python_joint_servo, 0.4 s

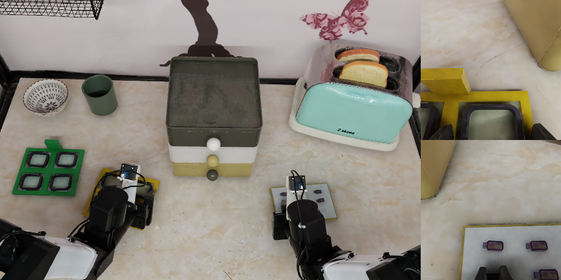R joints 24 99 26 36 15 11, 365 -190 23, 81 7 -58, 9 -100 0, 13. L joints -23 107 32 42 -7 -6, 393 158 23, 82 -21 -54, -25 -97 0, 62. Camera 5 0 867, 54 -1 -84, 1 -100 2
right.servo_j([0.416, 1.732, 0.460, 0.625, 0.265, 0.188])
right.gripper.move(0.013)
left.servo_j([-0.402, 1.859, 0.551, 0.734, -0.130, -0.098])
left.gripper.move(0.062)

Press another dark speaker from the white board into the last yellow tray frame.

right.servo_j([0.420, 1.592, 0.517, 0.367, 0.264, 0.225])
right.gripper.move(0.000)
left.servo_j([-0.379, 1.742, 0.562, 0.607, -0.106, -0.090])
left.gripper.move(0.063)
